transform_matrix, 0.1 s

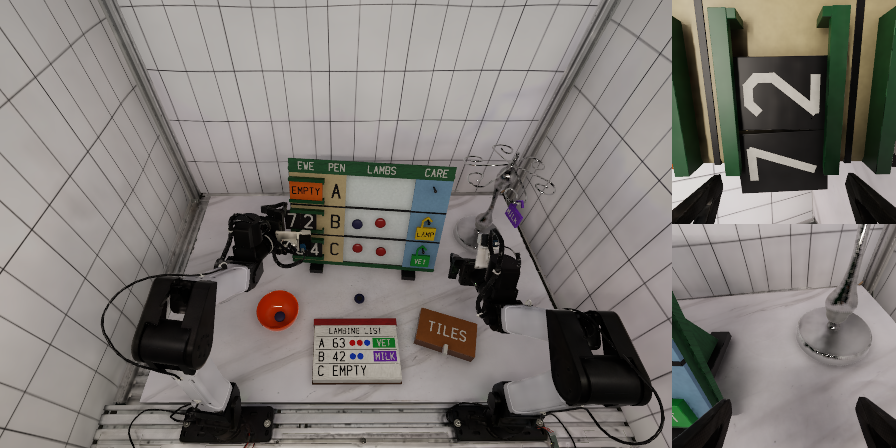R 385 -317 111, 91 -4 -41, -6 -100 -4, 94. L 471 203 177, 89 -34 -30, -31 2 -95, 92. Camera -142 57 885, 65 0 -76, 0 -100 -1
right matrix: 0.407 -0.057 0.912 0.385 -0.056 -0.998 -0.037 -0.317 0.912 -0.036 -0.410 0.111; gripper: 0.094
left matrix: -0.329 -0.315 0.891 0.471 -0.941 0.024 -0.339 0.203 0.085 -0.949 -0.304 0.177; gripper: 0.092

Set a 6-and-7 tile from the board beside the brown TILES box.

right matrix: 0.407 -0.057 0.912 0.385 -0.056 -0.998 -0.037 -0.317 0.912 -0.036 -0.409 0.111
left matrix: -0.328 -0.314 0.891 0.472 -0.941 0.024 -0.338 0.203 0.085 -0.949 -0.304 0.176; gripper: 0.088
